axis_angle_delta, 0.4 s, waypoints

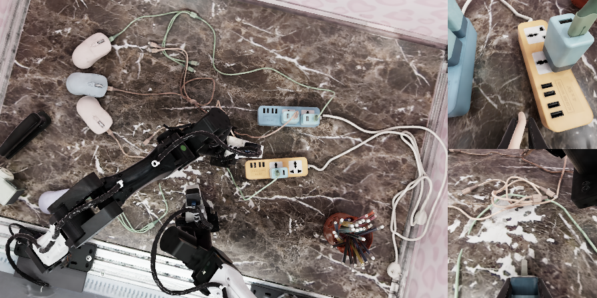R 215 -12 34, 67 26 -69, 35 -94 -1, 26. L 363 -110 33, 7 -77 -64, -100 -8 -1, 14. Camera 305 -52 1169, 4 0 -100, 24 -97 1

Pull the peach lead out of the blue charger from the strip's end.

right position: 0.1 -0.2 -0.3; rotation: -0.51 -0.76 -0.41 1.5; gripper: 0.0
left position: 0.0 0.1 -0.3; rotation: 0.38 0.92 0.00 1.2; gripper: 0.0
